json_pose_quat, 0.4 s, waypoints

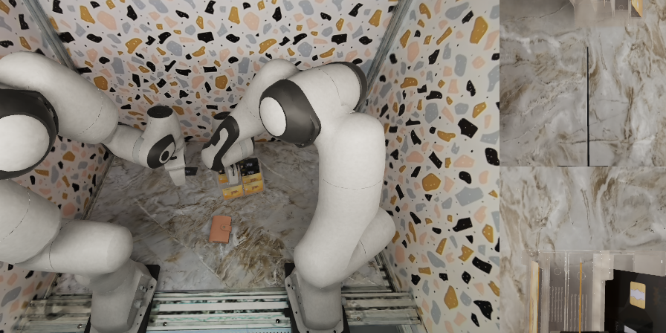R 405 -14 93, -11 -2 -99, 95 28 -11, 1. L 363 167 176, 7 2 -100, -96 -28 -7, 1. Camera -208 -72 868, 65 -3 -76, -2 -100 2
{"right": {"position": [0.405, -0.014, 0.093], "rotation": [0.038, -0.600, -0.798, 0.043], "gripper": 0.001}, "left": {"position": [0.363, 0.167, 0.176], "rotation": [0.029, -0.799, 0.601, -0.021], "gripper": 0.001}}

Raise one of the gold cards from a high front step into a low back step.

{"right": {"position": [0.399, -0.016, 0.095], "rotation": [0.026, -0.604, -0.796, 0.035], "gripper": 0.000}, "left": {"rotation": [0.029, -0.798, 0.601, -0.021], "gripper": 0.000}}
